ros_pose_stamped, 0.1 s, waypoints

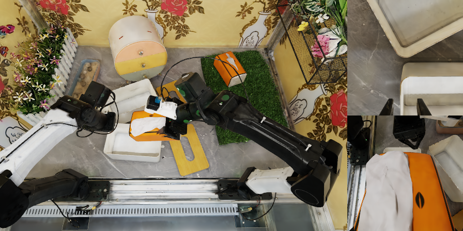R 181 10 242, 5 72 -69, 100 -7 -1, 78. L 226 213 129, 26 -5 -96, -8 -100 4, 26. Camera -103 -20 846, 46 -2 -89, -1 -100 2
right_pose: {position: {x: 0.1814, y: 0.0096, z: 0.2416}, orientation: {x: -0.675, y: -0.625, z: -0.285, w: 0.270}}
right_gripper: {position: 0.0779}
left_pose: {position: {x: 0.2255, y: 0.2130, z: 0.1291}, orientation: {x: 0.991, y: -0.036, z: 0.130, w: 0.023}}
left_gripper: {position: 0.0260}

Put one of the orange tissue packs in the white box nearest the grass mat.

right_pose: {position: {x: 0.1812, y: 0.0101, z: 0.2414}, orientation: {x: -0.678, y: -0.623, z: -0.286, w: 0.266}}
right_gripper: {position: 0.0579}
left_pose: {position: {x: 0.2234, y: 0.2125, z: 0.1465}, orientation: {x: 0.990, y: -0.034, z: 0.133, w: 0.031}}
left_gripper: {position: 0.0259}
